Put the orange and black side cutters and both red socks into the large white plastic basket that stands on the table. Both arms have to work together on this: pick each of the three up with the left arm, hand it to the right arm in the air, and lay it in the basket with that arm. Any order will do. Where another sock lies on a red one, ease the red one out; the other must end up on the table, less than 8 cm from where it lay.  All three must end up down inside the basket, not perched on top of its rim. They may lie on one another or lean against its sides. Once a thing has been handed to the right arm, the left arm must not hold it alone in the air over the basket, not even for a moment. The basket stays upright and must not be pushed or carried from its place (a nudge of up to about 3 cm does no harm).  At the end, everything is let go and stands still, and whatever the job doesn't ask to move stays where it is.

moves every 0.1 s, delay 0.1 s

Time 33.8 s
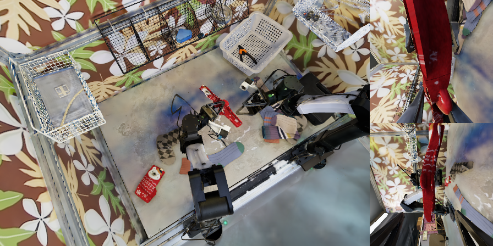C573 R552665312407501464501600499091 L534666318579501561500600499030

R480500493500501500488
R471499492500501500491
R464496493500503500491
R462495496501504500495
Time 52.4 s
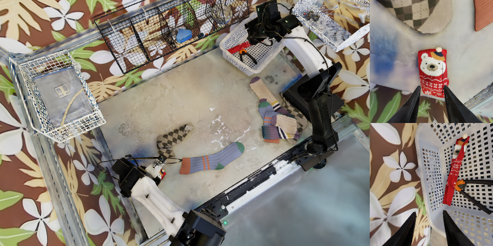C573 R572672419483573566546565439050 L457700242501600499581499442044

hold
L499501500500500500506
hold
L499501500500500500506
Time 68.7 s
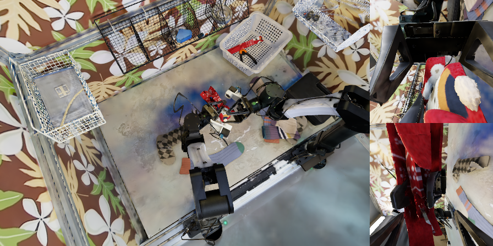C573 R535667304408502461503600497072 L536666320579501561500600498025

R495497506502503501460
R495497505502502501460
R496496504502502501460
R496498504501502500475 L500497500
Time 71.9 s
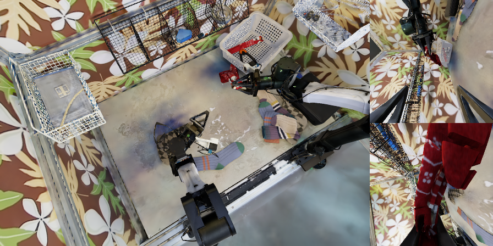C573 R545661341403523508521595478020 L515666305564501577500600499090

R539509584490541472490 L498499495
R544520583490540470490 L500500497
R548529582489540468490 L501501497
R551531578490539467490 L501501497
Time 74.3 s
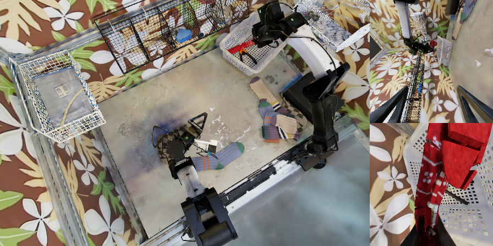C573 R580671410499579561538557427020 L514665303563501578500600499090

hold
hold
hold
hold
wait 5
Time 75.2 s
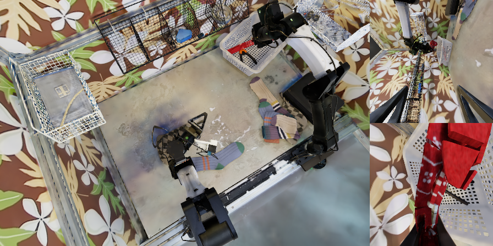C573 R580671410499579561538557427020 L514665303563501578500600499090

R499505501
R499511503
R499525506
R499533509
R499536512503500502490
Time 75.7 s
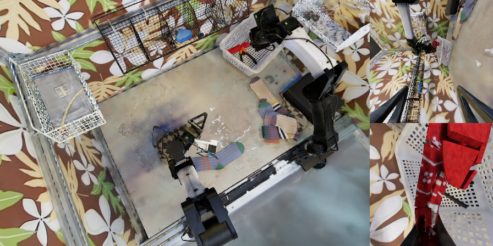C573 R581684410501582557540552424020 L514665303563501578500600499090

R497529516505499504490
R493517519507499505490
R492512518507498505490
R492512514505498504490
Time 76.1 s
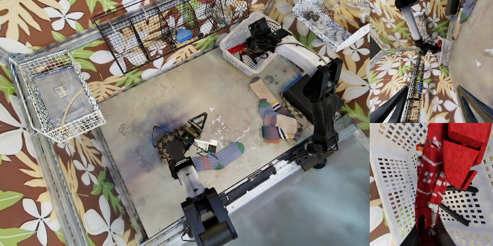C573 R581694413501581559538555425020 L514665303563501578500600499090

R494517509502498502490
R495514506
R496510504
R498506502500498501540
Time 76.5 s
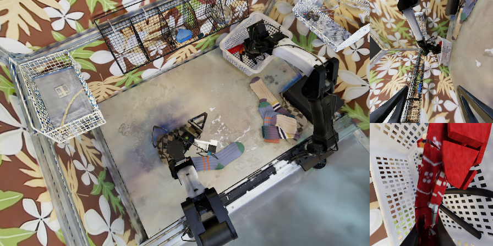C573 R580698415500579561537556426020 L514665303563501578500600499090

R498504501500498501540
R499504501500497500536
R498501500499497500509
R498500500
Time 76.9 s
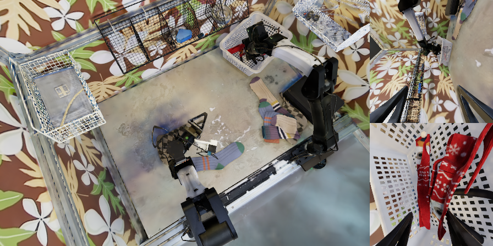C573 R580699416500579561537557427066 L514665303563501578500600499090

R498499500
R498499500
hold
hold
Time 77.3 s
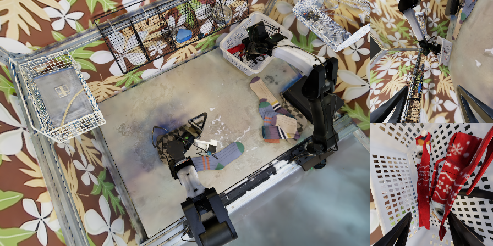C573 R580699416498579561538556427066 L514665303563501578500600499090

hold
hold
hold
hold
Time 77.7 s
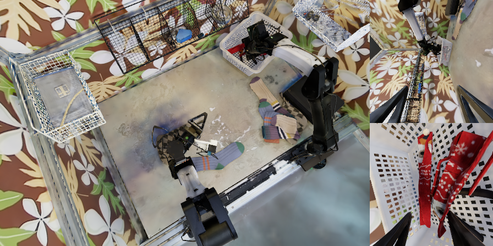C573 R580699416498580561539556427066 L514665303563501578500600499090

R500494498
R500486497
R501468494
R501452490
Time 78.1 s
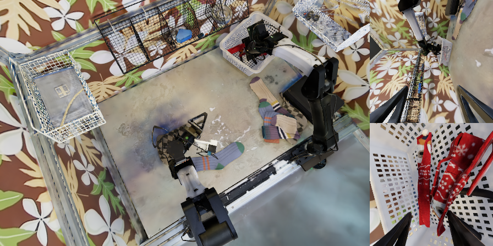C573 R580698415498580560539555426066 L514665303563501578500600499090

R501437486
R501426482
R502423474502501501510
R505425467502501501510
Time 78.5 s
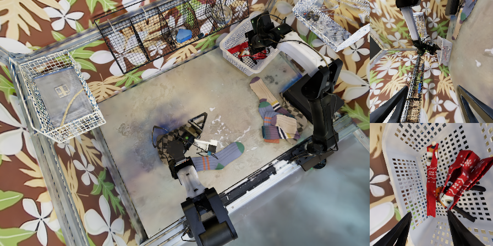C573 R581683414498580560539556427071 L514665303563501578500600499090

R505434458501501501510
R505440455502501501505
R505452461
R506465469
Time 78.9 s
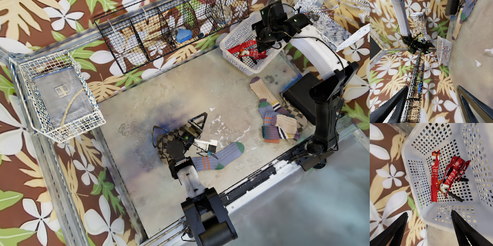C573 R581666403496580560540556427080 L514665303563501578500600499090

R505478482501503499500
R505488488501503499500
R503489492501503499500
R501488494503503500500
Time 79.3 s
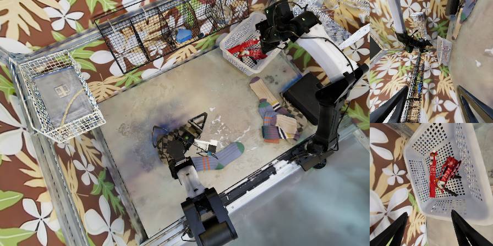C573 R582664400497581559540555426080 L514665303563501578500600499090

R501488494503502500500
R501488495503502500500
R500489495503502500500
R501488497503501501500
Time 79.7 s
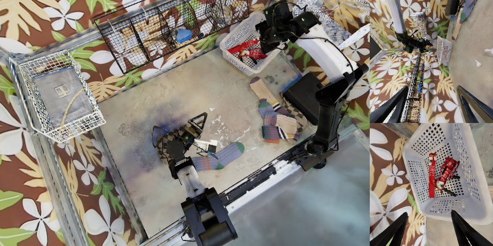C573 R582663399499581559539555426080 L514665303563501578500600499090

R502490498
R502494500
R500498501
R500502502
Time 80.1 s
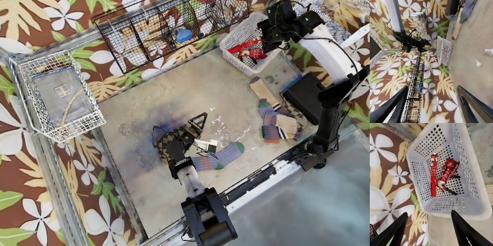C573 R583660398498579561538557427080 L514665303563501578500600499090

R500503502
R500503501
R499503501
R499503501
R499501501
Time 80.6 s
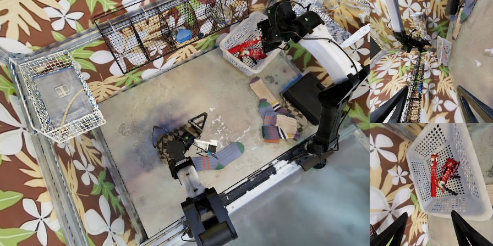C573 R582660398498579561538557427080 L514665303563501578500600499090

hold
hold
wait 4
R500502500
R500503500
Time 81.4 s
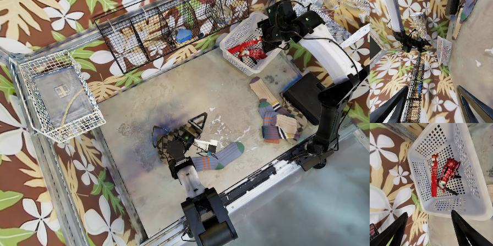C573 R582660398498579562538558428080 L514665303563501578500600499090

R500504500
R499504500
R499504499
R499503500
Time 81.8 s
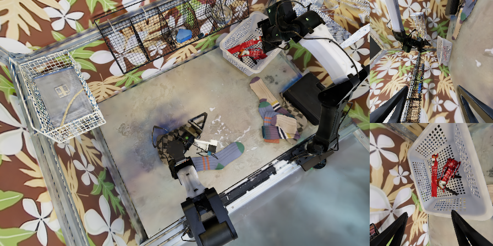C573 R582660398498579562538558428080 L514665303563501578500600499090

R500503500
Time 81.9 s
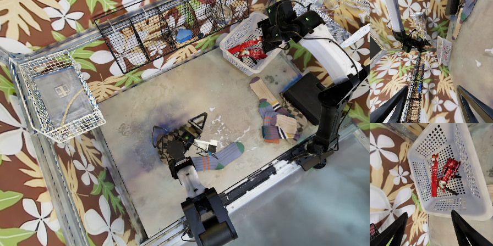C573 R582660398498579562538558428080 L514665303563501578500600499090

done
